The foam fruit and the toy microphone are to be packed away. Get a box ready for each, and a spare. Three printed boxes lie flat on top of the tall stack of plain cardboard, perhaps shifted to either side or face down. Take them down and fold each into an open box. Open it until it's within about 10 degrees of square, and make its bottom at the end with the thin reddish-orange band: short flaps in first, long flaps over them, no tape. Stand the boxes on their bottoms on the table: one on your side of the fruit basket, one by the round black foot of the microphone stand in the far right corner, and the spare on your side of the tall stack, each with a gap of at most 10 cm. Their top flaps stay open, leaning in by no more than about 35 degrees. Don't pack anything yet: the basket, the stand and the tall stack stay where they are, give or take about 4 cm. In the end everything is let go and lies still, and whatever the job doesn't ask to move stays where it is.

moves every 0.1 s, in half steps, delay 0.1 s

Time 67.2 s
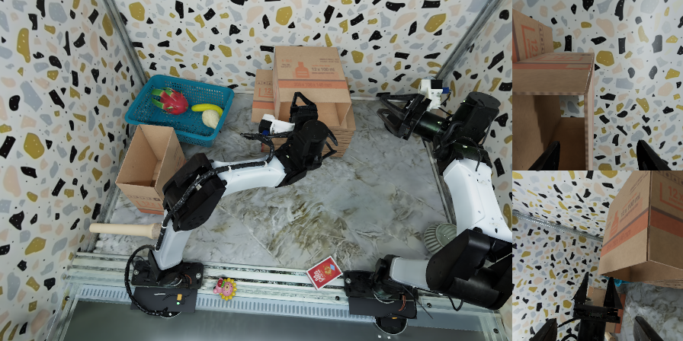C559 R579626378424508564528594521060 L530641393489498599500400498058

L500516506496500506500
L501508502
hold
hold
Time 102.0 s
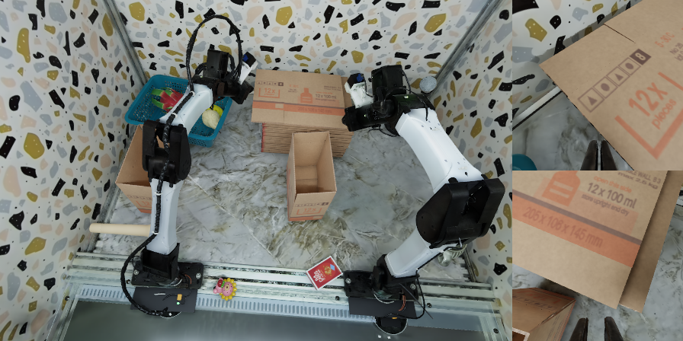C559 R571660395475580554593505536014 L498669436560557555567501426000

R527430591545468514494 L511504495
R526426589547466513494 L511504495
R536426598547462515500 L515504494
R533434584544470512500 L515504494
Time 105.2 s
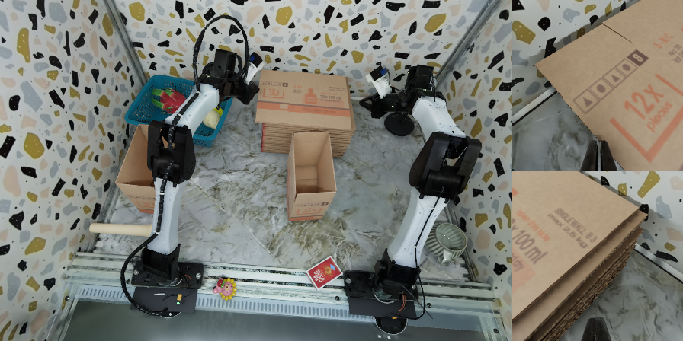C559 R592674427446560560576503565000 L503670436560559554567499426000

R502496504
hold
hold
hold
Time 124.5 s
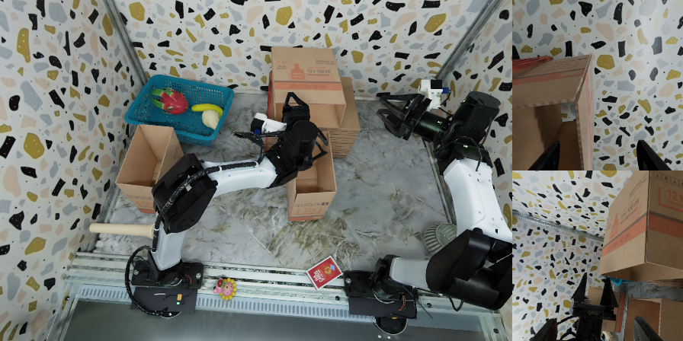C559 R579626377424509564528594520060 L525641393491498600504400499058

L515532509
L512534508496502506500
L514534507496502506500
L514530507496502506500
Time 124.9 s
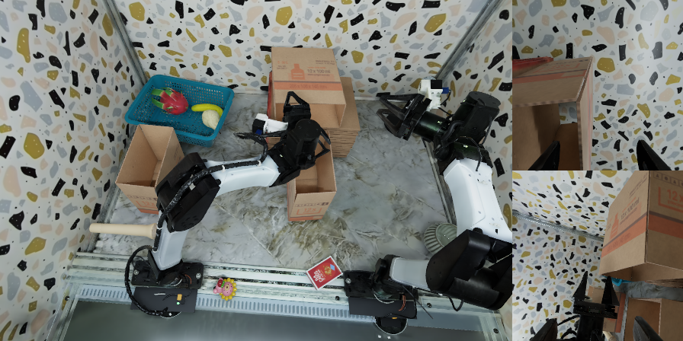C559 R579626377424509564528594520060 L526642394488499599502400499058

L510520504
L507504501
L504494500
L504494498
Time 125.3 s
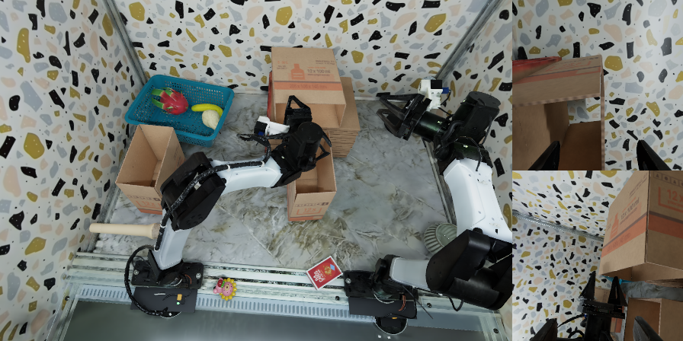C559 R579626377424509564528594520060 L527646395488500599504400501058

L502496499
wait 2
R502500499499500503500 L498498520
R504496498 L494498542
R506494498498498505500 L493500561500502500496
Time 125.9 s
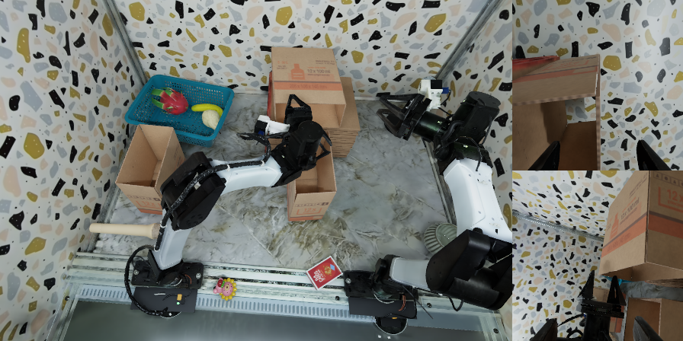C559 R579626377424509564528594520060 L527644396488500599503400500058

R506492498498498505500 L494508570
R505488496496496506500 L501514569497502503493
R503486497496496506500 L507514564497504503495
R505484496497496508500 L509512542497504503472
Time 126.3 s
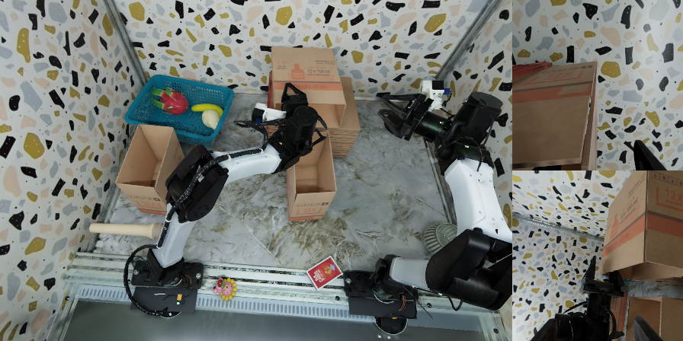C559 R580626377424508564526595518060 L525643407487499599502400499052

R503484497497496508500 L507512521497504503474
R505482496499496507500 L505510507497504503461
R503480497498494505500 L505508502498502501474
R506478498500494504500 L504506500498502501491
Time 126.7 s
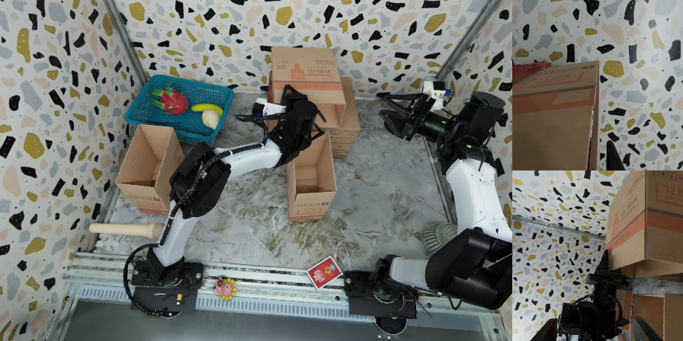C559 R581625377423508564522596515060 L525644411488500599503400500006

R504478498500496504500 L503506501
R503482497499496507500 L503506501
R502484495497496508500 L503506501
R505482496498496505500 L502476499
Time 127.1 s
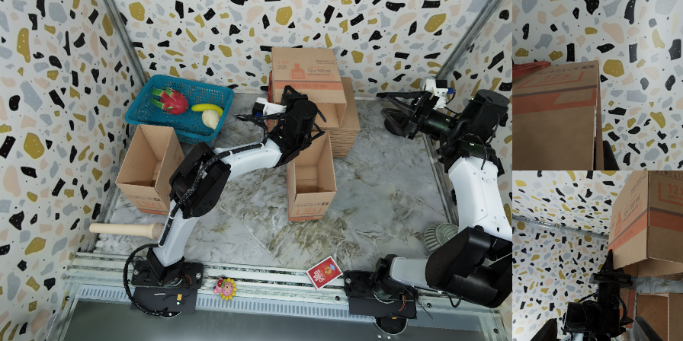C559 R582623377423507563520597514060 L525644411488500599504400500002

R505482496498496505500 L502446499
R503482497500496504500 L499432498
R503484497498496505500 L496410495
R503486497498496505500 L492398492
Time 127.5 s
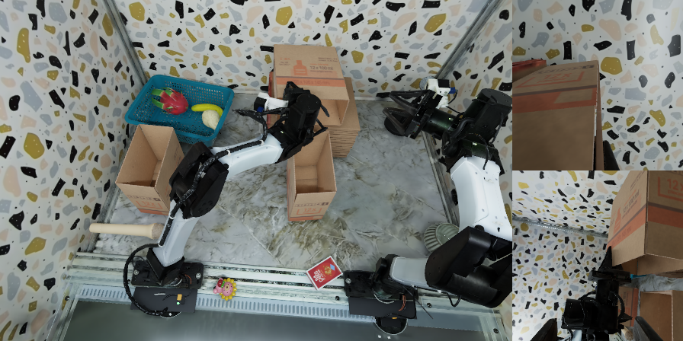C559 R582622376422506562518598513060 L527640411489502599505400503002

R503484497500496504500 L492398490505498496498
R503484497500496504500 L488386488507498495498
R504482498500496504500 L487386484505498496498
R504482498 L487398484
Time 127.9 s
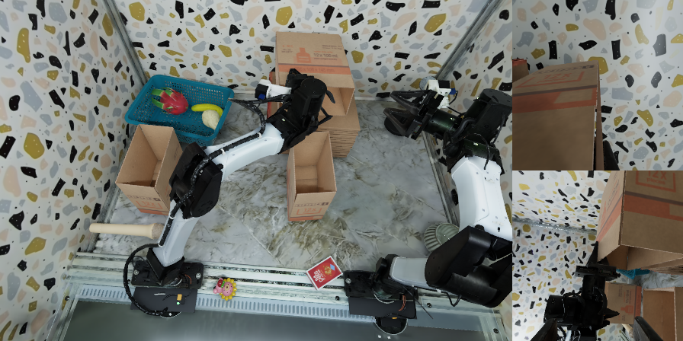C559 R583622376422505562516598511060 L528630412489502599505400502003

R504480498502496504500 L484410476503508497498
R504480498500496504500 L484428472502520499498
R504478498500496504500 L479446461502534499498
R506478498500496504500 L469442452504544494498
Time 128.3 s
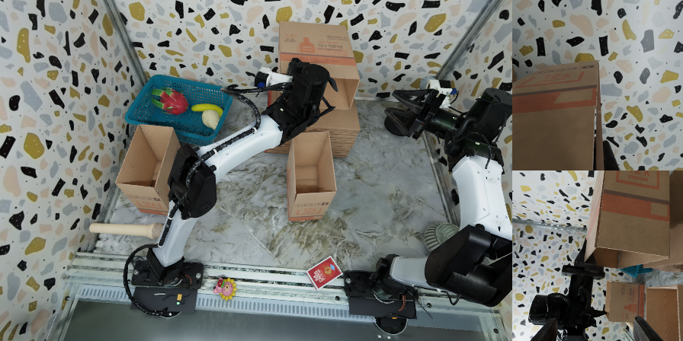C559 R583621376421505561513599510060 L528621411493503600506400503003

R505478496500496504500 L463438448509548490498
R505480496500494504500 L469434448512552486498
R505480496500494504500 L478436446513554484498
R505480496498496505500 L486438445513556484498
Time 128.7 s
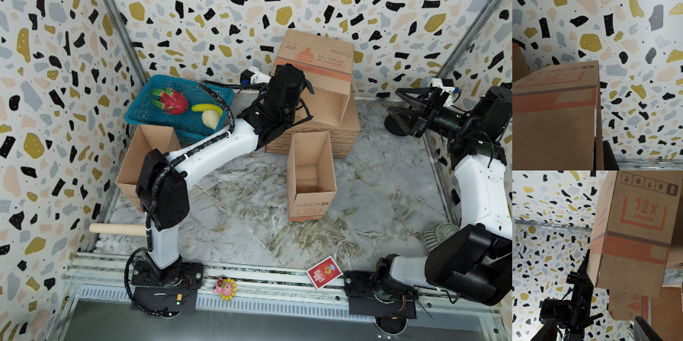C559 R584619375420504560511599508060 L523622405518509598510401507003

R505482496498496505500 L488438444515558483498
R503480497498496505500 L489436442515558483498
R505480496500496506500 L488434440516558482498
R505480496500496506500 L489430437518560482498
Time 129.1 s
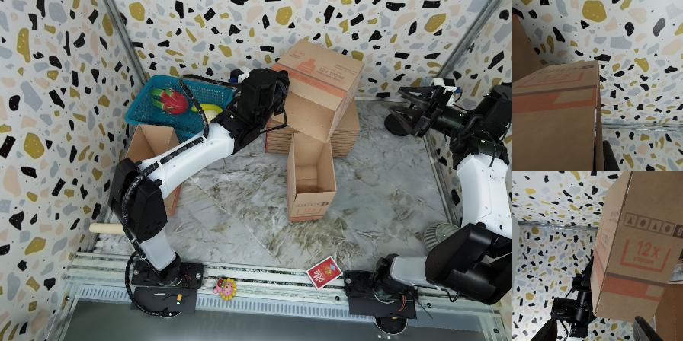C559 R585618375420503560508599506060 L520623400543512590510401508003

R506480498500496504500 L490430435519560483498
R505486496498494505500 L489430433519562483498
R506486498498494505500 L490432430519562483498
R506484498498496505500 L491436426520562485498
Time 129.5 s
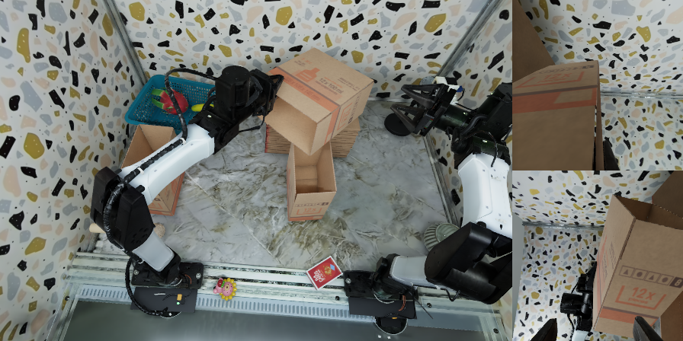C559 R586616375419501559505600505060 L518622394566512575508401509003

R505482496498496505500 L490438424520562485498
R505480496 L489438422521562487498
R505480496500496504500 L489440422522562486498
R505478496 L488442420522562486498
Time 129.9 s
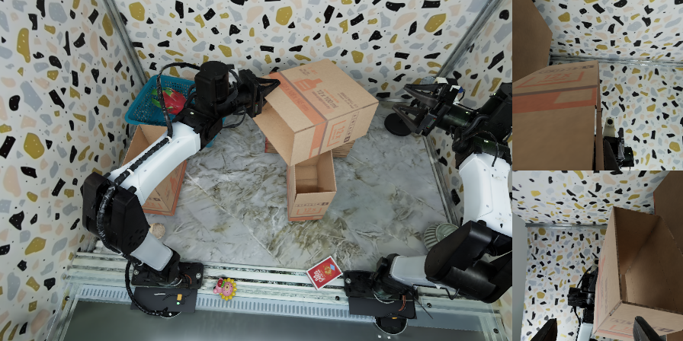C559 R586616374418500558502600503060 L516621389582510557506401509003

R475482497501490502500 L488446418523562488498
R447486498501484502500 L485450417521564489498
R425488497501478502500 L484456420521562489498
R414490497501476502500 L484458424522562491498
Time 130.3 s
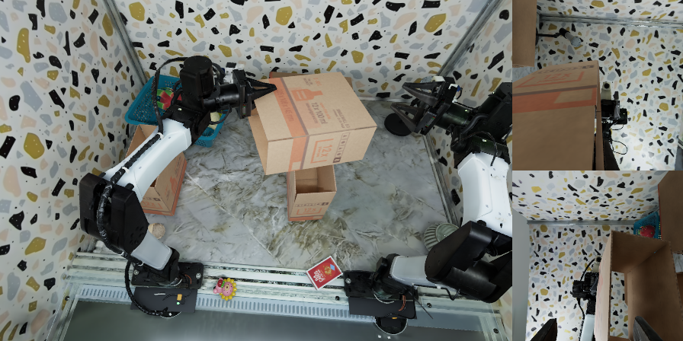C559 R583614374416499554500600502060 L513619381596506528503400509003

R417494498500478500500 L491462443520546492498
R419496499500480500500 L496466460521530493498
R447498503500488500500 L497468473519516494498
R453496507500490500500 L498468484519508494498
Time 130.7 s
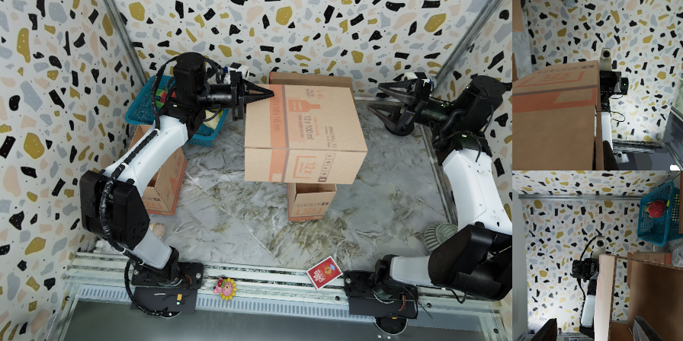C559 R568614372409499540500600501060 L512618374600503508502400508003

R456494508500492500500 L496468491519502494498
R448492506503490501500 L498470494520500496498
R463490505503494501500 L496474495517500495498
R472490505504496500500 L496478495514500496498
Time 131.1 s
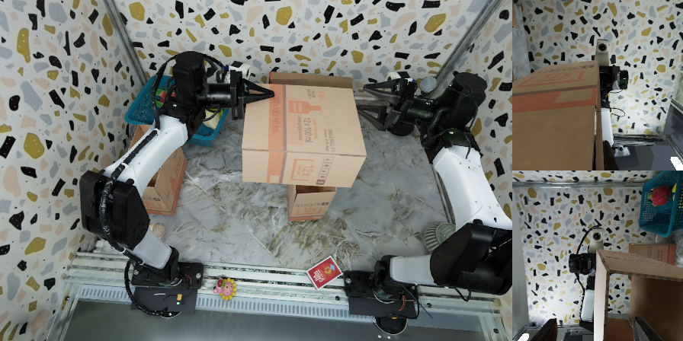C559 R561614372406499534499600500060 L512616373600501505501400504003

R474492506503496501500 L497486497508498499498
R472492505 L497492497
R474492506502496499500 L498494496
R478490505504496498500 L498496496
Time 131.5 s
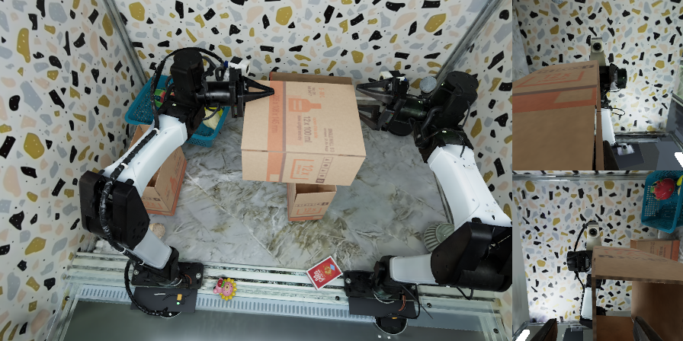C559 R557614372405499531499600500060 L512615373600500505500400499003

R479490507 L498496496
R478494505502496499500 L498496496
R478496505
R485496506
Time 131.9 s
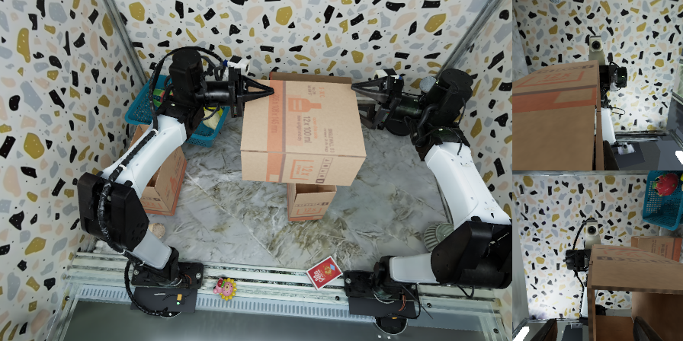C559 R555614372404499529499600500060 L511614372600500505500400498003

R492494506 L502506504
R494492507 L502504504
R495492504
R495492504
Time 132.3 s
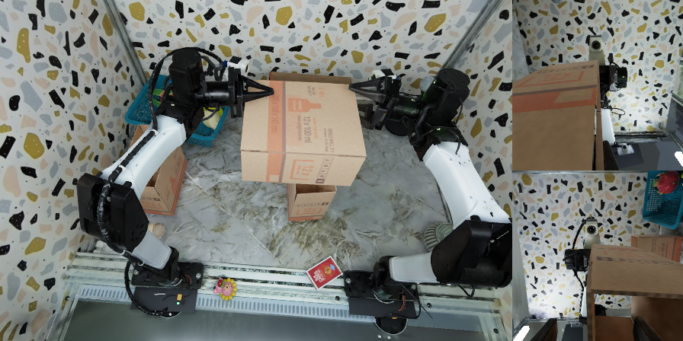C559 R553614372404499528499600500060 L511614372600500505500400499003

R495494504
R497498503
hold
hold
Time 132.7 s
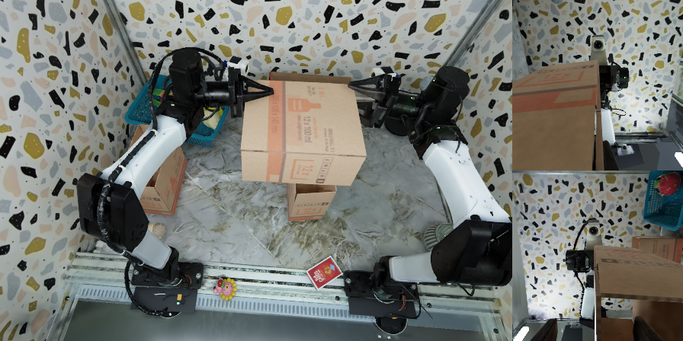C559 R553613372404499529500600501060 L511614372600500505500400499003

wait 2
R485498500500500500491
R474498500500500500491
R470498502500500500494
R482496503
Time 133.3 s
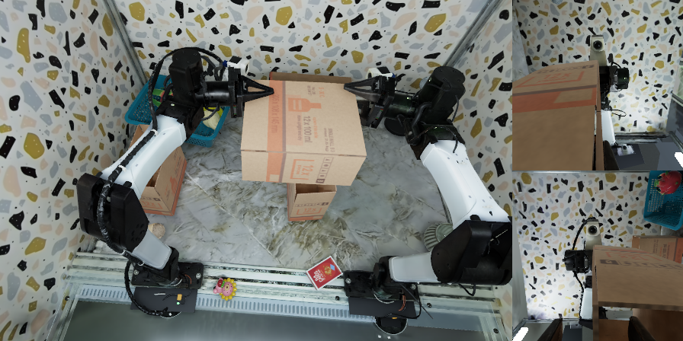C559 R551613372404500528500600501052 L511614372600500505500400499003

R487496505503502501489
R487496505503502501490
R484496504501502502495
R484496502
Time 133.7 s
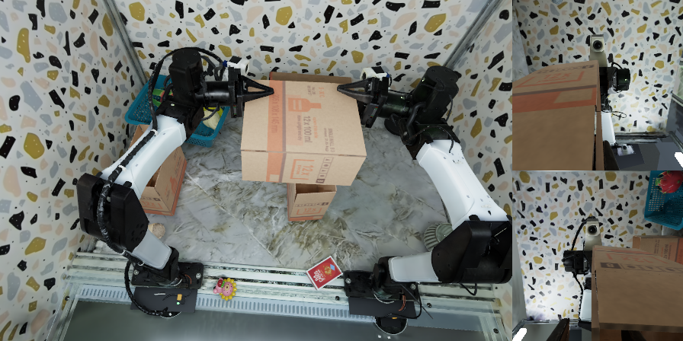C559 R547613372404500528500600501041 L511614372600500505500400499003

R484494504
R486494504
R491494504503502501460
R497494503503502501460
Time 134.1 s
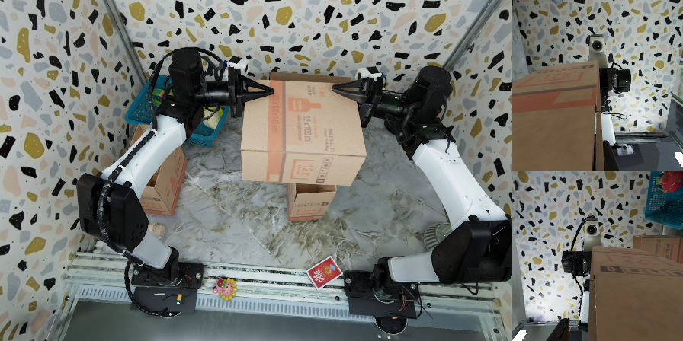C559 R544614373404500528500600500029 L511614372600500505500400499003

R501494502503502501483
R501496502
R501496502
R501494502
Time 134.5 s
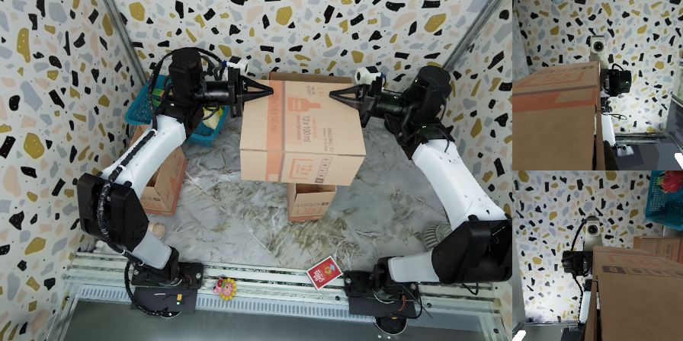C559 R544613373404500528500600501003 L511614373600500506500400499003

R501496502
R501496502
R501496502
hold
hold
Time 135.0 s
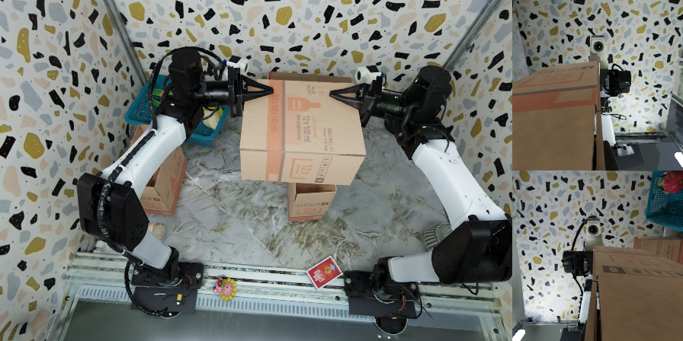C559 R544613373404499528500600502003 L511613373600500506500400499003

hold
hold
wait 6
L500504500500500500528
L500504500500500500528
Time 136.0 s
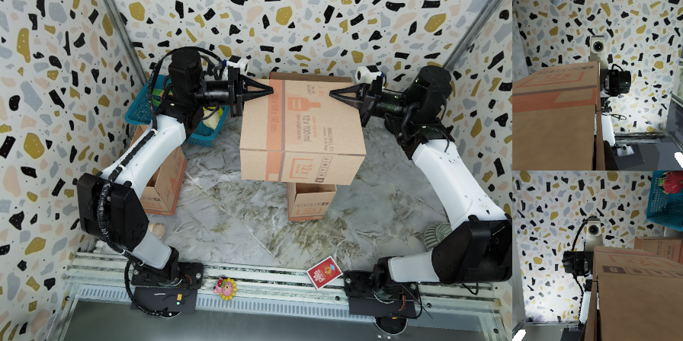C559 R544613373404499529499600501003 L511613373600500506500400499006

L500504500500500500519
R499500492
R498500490502494499499
R498500490502494499499
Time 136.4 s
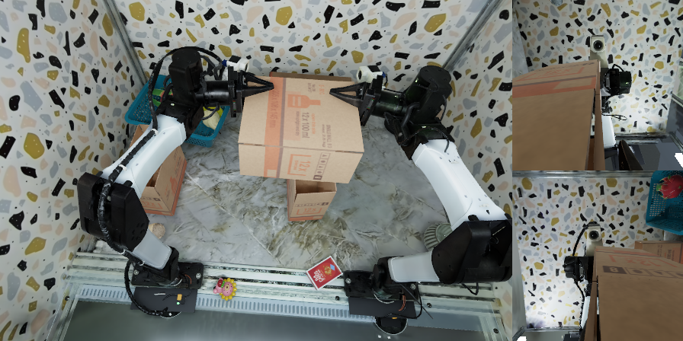C559 R544613374405499532499600500003 L511614373600500506500400499028

R499500492502494499499 L470502500497490499500
R500500494 L440500501497480499500
R500500494 L432496498497478499500
L418478495501472497500
L416476490501470497500
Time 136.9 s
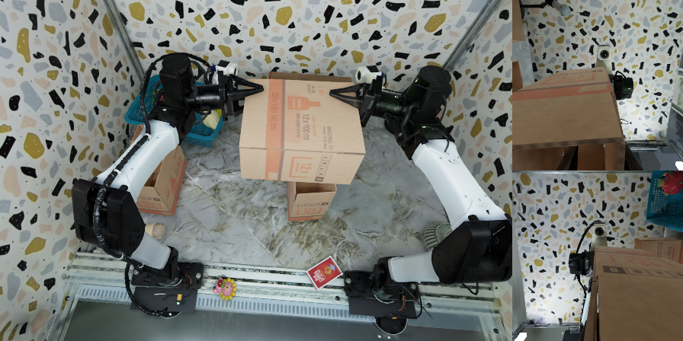C559 R544613373404499529499600500003 L505617374599501512501400501028

L425486492497474499500
L444496465496480500492
L463504437493486499492
L475510435493492499495
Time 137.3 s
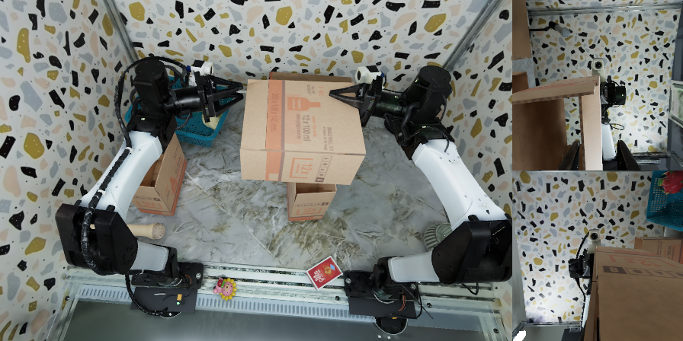C559 R544613373404499529499600501003 L493614374597499526500400498026

L481504428496494500494
L487506427496496500494
L489516418493496499500
L492518412493496499494
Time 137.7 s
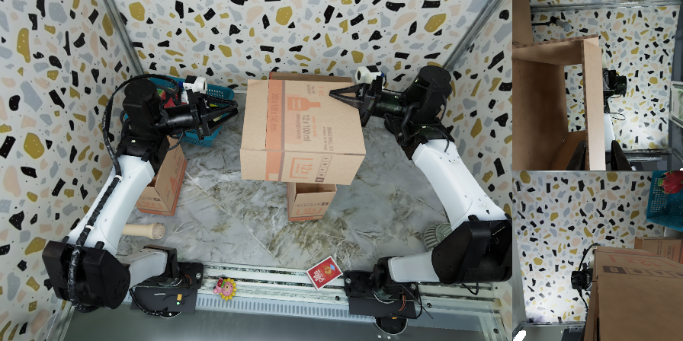C559 R544613373404499529499600501003 L490615360596499528500400498016

L493516412493498499494
L494516414491498499500
L497520415491498499500
L497524415489498500500
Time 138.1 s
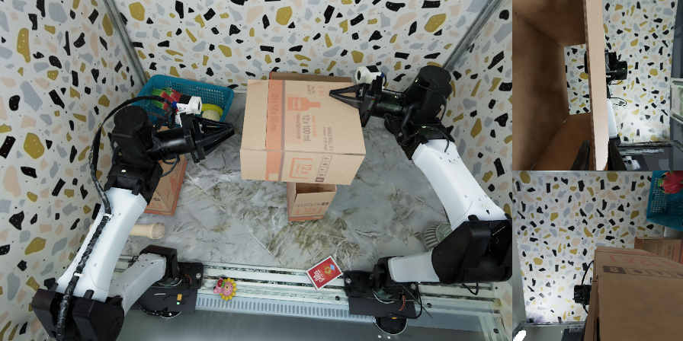C559 R544613373404499529499600501003 L489616347596498529500400496011

L496526417487498501500
L497526419487496501489
L497528421486496502489
L498530427486496502500
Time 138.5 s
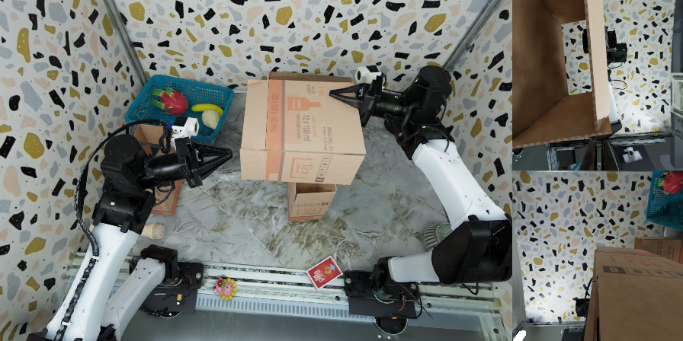C559 R544613373404499529499600501003 L489617332596497528499400494001

L529528460486494502500
L558528489484492502500
L554524510484490502500
L531518563487480501500
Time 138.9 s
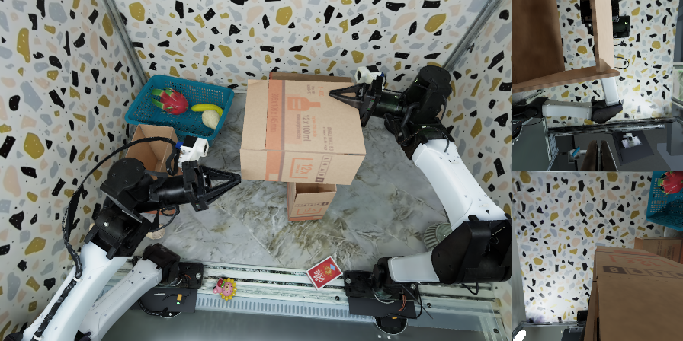C559 R544613373404499529499600501003 L495619317598498519499400495000

L510508602493474499500
L506500582497484497500
L516496569502494495500
L523488560506500493500
